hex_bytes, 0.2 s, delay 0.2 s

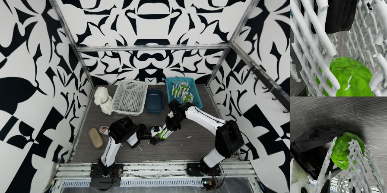R 148 801 357, -40 91 -15, 91 37 -21, 27. L 121 882 348, 96 25 13, 14 -1 -99, 67. Camera 907, 0 78 63, 100 0 0

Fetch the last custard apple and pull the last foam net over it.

7FB8008017FD80281CB218008008008008008005D7
